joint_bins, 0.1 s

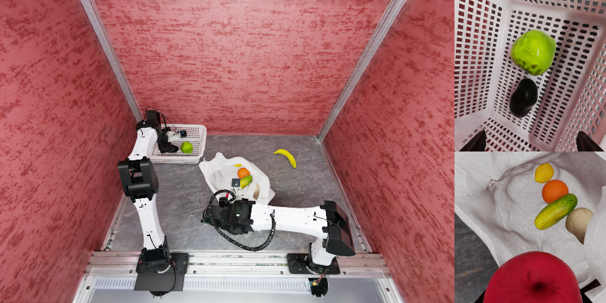R joints 78 101 83 -59 47 75, 199 23 184, 75 -2 -66, -4 -100 -2, 57. L joints 9 125 117 -54 13 83, 533 350 156, 48 -14 -87, -86 -25 -44, 74. Camera -125 56 883, 64 -1 -77, 0 -100 1

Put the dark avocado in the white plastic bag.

128 128 128 128 128 128 45 129 133 134 128 127 129 209
